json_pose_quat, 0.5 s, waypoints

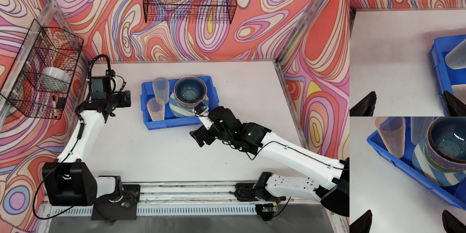R 225 -49 186, 51 48 -71, 68 -73 0, 89. L 377 298 187, 69 -1 -72, -1 -100 0, 89. Camera -113 47 896, 48 1 -88, -1 -100 -1
{"right": {"position": [0.225, -0.049, 0.186], "rotation": [0.139, -0.861, -0.339, -0.352], "gripper": 0.089}, "left": {"position": [0.377, 0.298, 0.187], "rotation": [0.002, 0.927, -0.004, 0.375], "gripper": 0.089}}

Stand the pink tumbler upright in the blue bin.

{"right": {"position": [0.189, -0.105, 0.186], "rotation": [0.130, -0.868, -0.357, -0.321], "gripper": 0.090}, "left": {"position": [0.377, 0.298, 0.186], "rotation": [-0.001, 0.927, -0.005, 0.375], "gripper": 0.090}}
